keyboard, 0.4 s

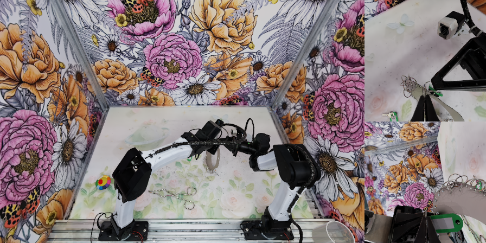R 190 731 498, -94 1 33, -5 98 -18, 1. L 152 728 489, 45 71 54, 77 0 -64, 3. Camera 886, 0 76 65, 100 0 0

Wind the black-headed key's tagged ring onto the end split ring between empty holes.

R> a9 r9 s12 x1 L> a9 r9 s12 i1 l1 x3
